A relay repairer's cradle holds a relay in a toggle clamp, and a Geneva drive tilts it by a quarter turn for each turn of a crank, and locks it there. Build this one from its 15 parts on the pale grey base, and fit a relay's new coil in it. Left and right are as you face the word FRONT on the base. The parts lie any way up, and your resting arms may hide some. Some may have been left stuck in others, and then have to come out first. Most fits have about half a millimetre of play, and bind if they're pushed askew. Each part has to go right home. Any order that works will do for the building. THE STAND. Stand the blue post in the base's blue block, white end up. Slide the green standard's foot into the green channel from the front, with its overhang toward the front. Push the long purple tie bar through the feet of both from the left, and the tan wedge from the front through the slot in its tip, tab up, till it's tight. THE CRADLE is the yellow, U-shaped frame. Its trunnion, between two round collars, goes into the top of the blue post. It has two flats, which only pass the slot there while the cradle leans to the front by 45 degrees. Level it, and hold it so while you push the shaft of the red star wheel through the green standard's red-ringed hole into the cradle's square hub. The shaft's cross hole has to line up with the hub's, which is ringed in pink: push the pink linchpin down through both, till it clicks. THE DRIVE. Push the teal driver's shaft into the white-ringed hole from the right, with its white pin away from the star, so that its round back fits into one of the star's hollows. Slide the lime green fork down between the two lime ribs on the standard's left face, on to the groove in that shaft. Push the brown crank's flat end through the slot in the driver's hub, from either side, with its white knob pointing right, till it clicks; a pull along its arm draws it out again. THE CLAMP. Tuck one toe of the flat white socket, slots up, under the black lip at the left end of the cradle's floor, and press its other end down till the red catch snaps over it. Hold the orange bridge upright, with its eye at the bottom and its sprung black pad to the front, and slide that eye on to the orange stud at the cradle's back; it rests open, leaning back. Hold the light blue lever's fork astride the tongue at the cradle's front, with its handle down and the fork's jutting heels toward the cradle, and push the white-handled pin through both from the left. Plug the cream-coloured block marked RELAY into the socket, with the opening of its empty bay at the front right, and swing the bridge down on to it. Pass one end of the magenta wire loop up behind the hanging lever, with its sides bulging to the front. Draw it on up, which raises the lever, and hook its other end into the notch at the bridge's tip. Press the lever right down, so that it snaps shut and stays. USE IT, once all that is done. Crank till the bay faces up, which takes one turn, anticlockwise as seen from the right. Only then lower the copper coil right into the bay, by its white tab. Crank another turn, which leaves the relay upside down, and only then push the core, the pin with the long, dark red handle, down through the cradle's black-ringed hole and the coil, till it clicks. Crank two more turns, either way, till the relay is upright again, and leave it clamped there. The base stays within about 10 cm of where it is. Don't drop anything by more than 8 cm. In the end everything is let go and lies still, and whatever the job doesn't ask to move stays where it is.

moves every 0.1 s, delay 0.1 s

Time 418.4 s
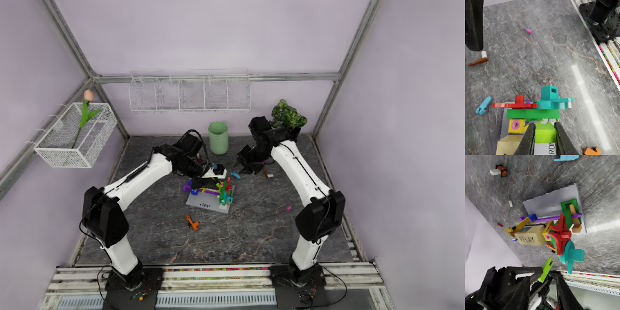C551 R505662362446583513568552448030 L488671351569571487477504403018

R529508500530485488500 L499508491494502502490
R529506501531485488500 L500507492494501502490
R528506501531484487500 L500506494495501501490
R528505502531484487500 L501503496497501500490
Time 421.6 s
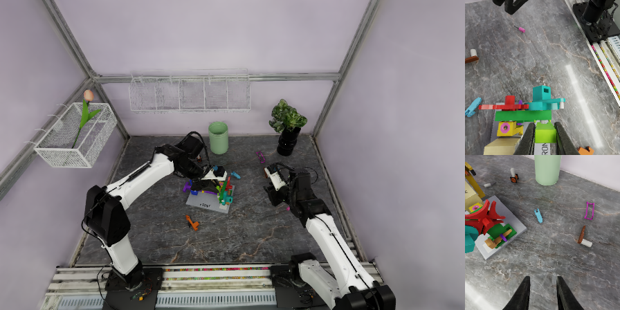C551 R535678353456561566584501554030 L488673348567572482475499403018

hold
L500502502500499500490
L501503503
L499505504500498500490
L498506505499497501490
L497508503498497501490
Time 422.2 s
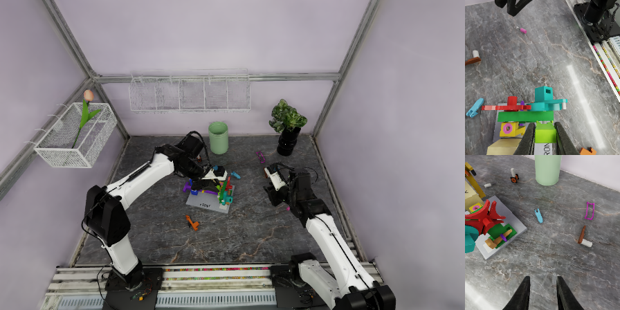C551 R535678353456561566584501554030 L488673349568571483475501403018

L498509500498498501490
L497510499497498501490
L497509498497498502490
L497508498497498502490
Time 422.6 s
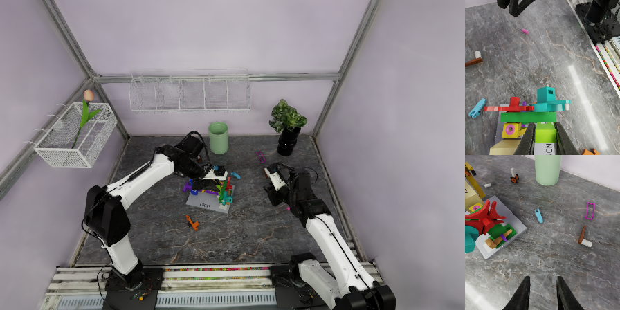C551 R535678353456561566584501554030 L489673350569571484476502403018

L497507498497498502490
L497507499497498502490
L497506498498499502490
L497504499
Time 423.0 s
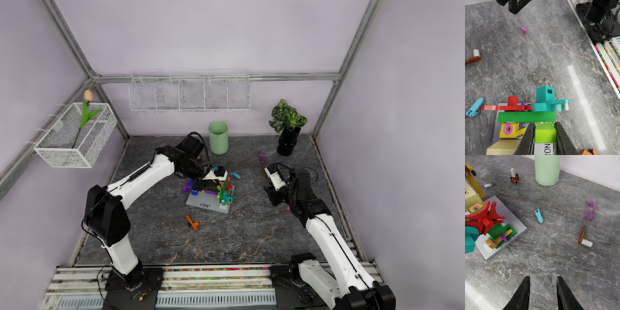C551 R535678353456561566584502554030 L489674349568571483476500403018

L498503500
L498502501
L498502501
L498502500
L499501500
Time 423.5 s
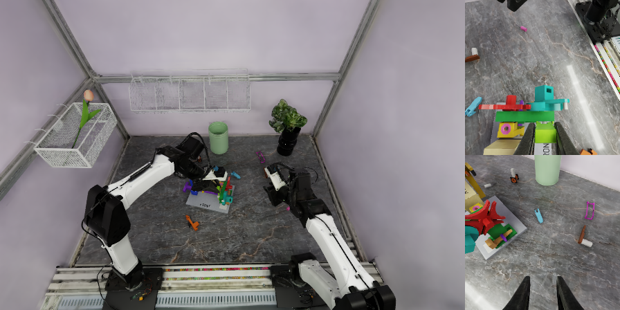C551 R535678353456561566584502554030 L488675349568571483477499403018

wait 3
L500502500
L500503500
L501504500
L501505500
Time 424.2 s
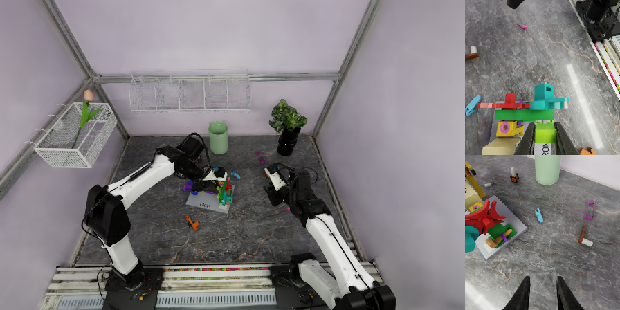C551 R535678352456562566584502554030 L488676349567572483477499403018

L502504500
L502504500
L503503500
L502503499
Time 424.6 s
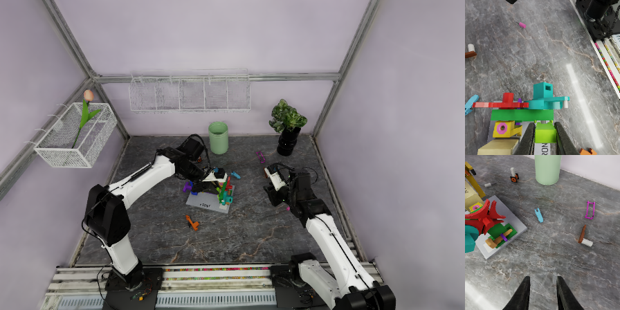C551 R535678352456562566584502554030 L488677349567572483477498403018

L502501499
L502499499
L502497499
L502497499
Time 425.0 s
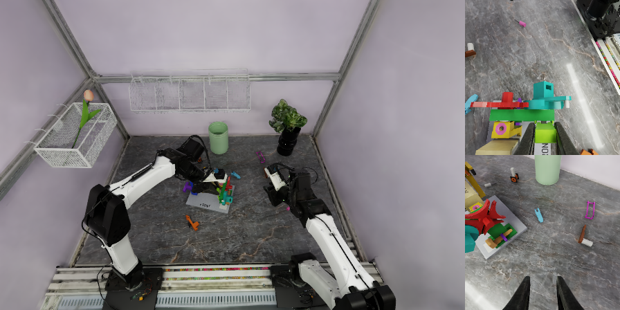C551 R535678352456562566584502554030 L488678349567572483477498403018

L502497499
L502497499
L502497499
L502497499
L502497499
L501497500
L501497500
L501497500
L501498500
L501498500
L501498500
L501498500
L501498500
L501498499
L501498500
L501501500
L501503500
L500504500501501499490
L500505500
L500505500
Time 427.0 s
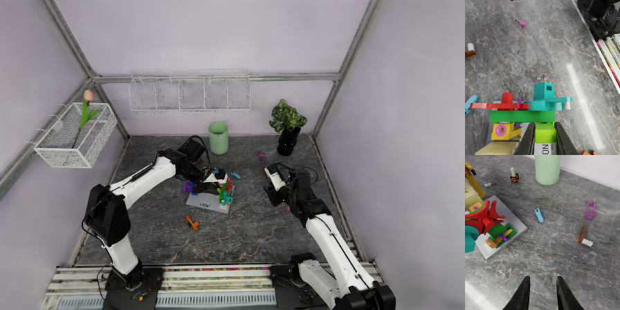C551 R535678352456562566584502554030 L488679349567572483477499403018

L501504500
L501502500
hold
hold
